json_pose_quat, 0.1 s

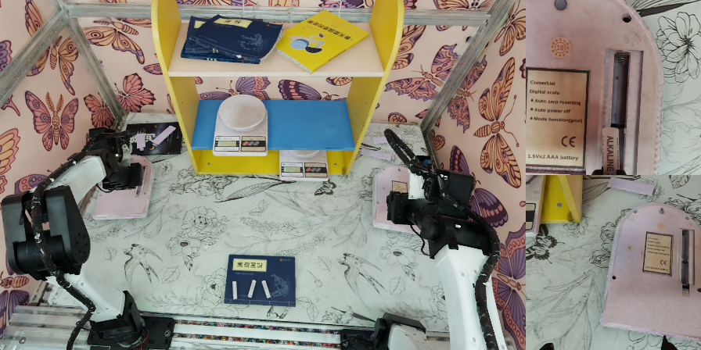R 293 -334 201, 70 0 -72, 0 -100 0, 60. L 394 396 72, 40 6 -91, 17 -99 1, 9. Camera -98 -27 848, 57 4 -82, 6 -100 -1
{"right": {"position": [0.293, -0.334, 0.201], "rotation": [0.000, -0.926, -0.002, -0.377], "gripper": 0.060}, "left": {"position": [0.394, 0.396, 0.072], "rotation": [0.011, -0.974, -0.084, -0.208], "gripper": 0.009}}

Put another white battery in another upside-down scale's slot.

{"left": {"position": [0.412, 0.399, 0.077], "rotation": [0.018, -0.965, -0.067, -0.251], "gripper": 0.000}}
